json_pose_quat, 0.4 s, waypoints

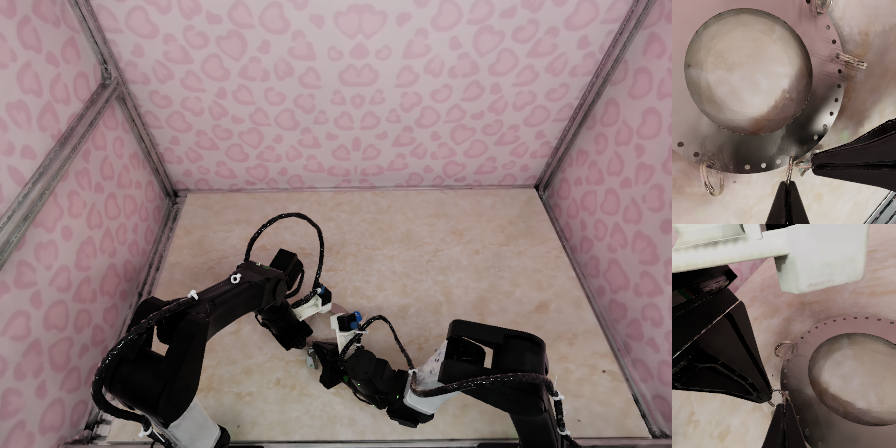R 221 105 49, 63 70 -33, 52 -70 -48, 1. L 229 145 50, -11 -29 -95, -76 -59 27, 2. Camera -123 56 879, 64 1 -77, -1 -100 -1
{"right": {"position": [0.221, 0.105, 0.049], "rotation": [0.364, -0.807, -0.123, -0.447], "gripper": 0.001}, "left": {"position": [0.229, 0.145, 0.050], "rotation": [0.159, 0.891, -0.425, 0.011], "gripper": 0.002}}

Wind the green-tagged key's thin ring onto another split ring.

{"right": {"position": [0.221, 0.107, 0.047], "rotation": [0.402, -0.817, -0.111, -0.398], "gripper": 0.000}, "left": {"position": [0.231, 0.143, 0.044], "rotation": [0.159, 0.893, -0.421, 0.009], "gripper": 0.000}}
